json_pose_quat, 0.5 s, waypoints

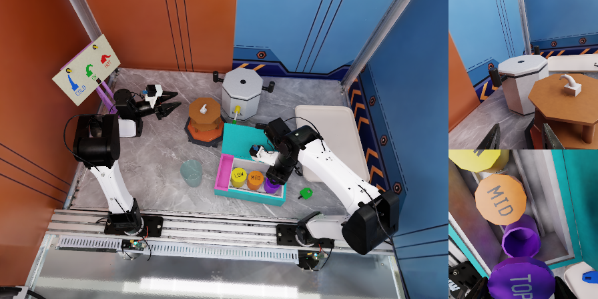R 181 -189 137, 1 2 -100, 89 -47 1, 58. L 443 195 186, 41 -91 2, -90 -41 -17, 40. Camera -141 -9 913, 46 1 -89, 6 -100 2
{"right": {"position": [0.181, -0.189, 0.137], "rotation": [0.003, -0.856, -0.517, -0.010], "gripper": 0.058}, "left": {"position": [0.443, 0.195, 0.186], "rotation": [0.334, 0.554, -0.428, 0.631], "gripper": 0.040}}

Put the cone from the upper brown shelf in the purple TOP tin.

{"right": {"position": [0.181, -0.189, 0.142], "rotation": [0.001, -0.856, -0.517, -0.012], "gripper": 0.054}, "left": {"rotation": [0.333, 0.554, -0.428, 0.632]}}
